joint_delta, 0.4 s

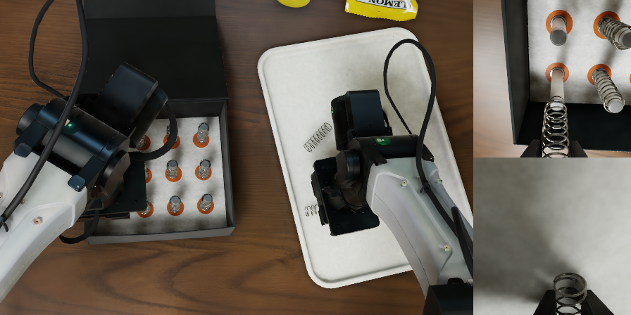R joints 5 106 61 -47 0 83, 303 -225 17, -2 -1 -100, -98 -21 2, 14. L joints -31 103 85 -72 0 -35, 289 81 130, 1 0 -100, 9 -100 0, 14. Camera 158 1 872, 24 -10 -96, 0 -99 11

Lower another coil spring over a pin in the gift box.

R500500500500500500486 L499501487513500499486
